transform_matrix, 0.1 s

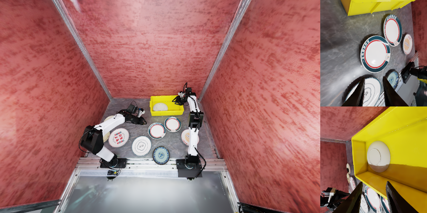R 551 -216 162, 30 70 -65, 1 -68 -73, 43. L 304 77 142, 12 -61 -78, -32 -77 55, 35. Camera -129 -65 924, 63 0 -78, 1 -100 1
right matrix: 0.954 0.009 0.298 0.551 -0.212 -0.684 0.698 -0.216 0.210 -0.730 -0.651 0.162; gripper: 0.043
left matrix: 0.938 -0.323 0.125 0.304 -0.185 -0.772 -0.607 0.077 0.293 0.547 -0.785 0.142; gripper: 0.035

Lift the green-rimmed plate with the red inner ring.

right matrix: 0.954 0.013 0.299 0.546 -0.211 -0.677 0.705 -0.216 0.212 -0.735 -0.644 0.174; gripper: 0.042
left matrix: 0.985 -0.168 -0.029 0.299 -0.136 -0.671 -0.729 0.071 0.103 0.722 -0.684 0.106; gripper: 0.036
